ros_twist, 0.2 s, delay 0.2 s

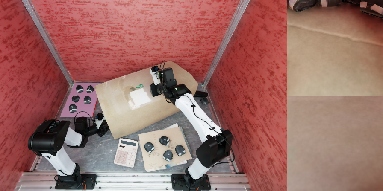R 428 -107 295, 71 33 -62, 42 -91 -1, 0. L 324 175 42, 58 -73 -36, -76 -64 6, 36. Camera -122 -45 878, 64 -1 -77, 0 -100 1

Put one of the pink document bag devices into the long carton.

right_twist: {linear: {x: 0.001, y: -0.004, z: 0.000}, angular: {x: 0.00, y: 0.00, z: 0.00}}
right_gripper: {position: 0.000}
left_twist: {linear: {x: 0.000, y: 0.000, z: 0.000}, angular: {x: 0.02, y: 0.00, z: 0.00}}
left_gripper: {position: 0.035}
